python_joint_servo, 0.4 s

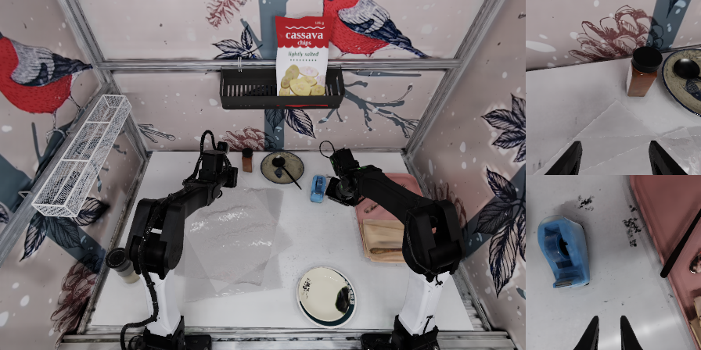R joints 17 112 86 -42 9 40, 441 -198 93, 40 -4 -92, -40 -91 -14, 21. L joints -12 114 76 2 -1 0, 539 192 121, 79 -15 -59, -18 -98 -1, 62. Camera -120 63 887, 64 0 -77, -1 -100 0
right.servo_j([0.300, 1.955, 1.498, -0.727, 0.165, 0.700])
right.gripper.move(0.021)
left.servo_j([-0.212, 1.993, 1.326, 0.040, -0.021, 0.002])
left.gripper.move(0.062)

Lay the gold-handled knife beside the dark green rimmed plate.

right.servo_j([0.197, 1.825, 1.337, -0.829, 0.191, 0.980])
right.gripper.move(0.022)
left.servo_j([-0.211, 1.977, 1.315, 0.044, -0.005, 0.007])
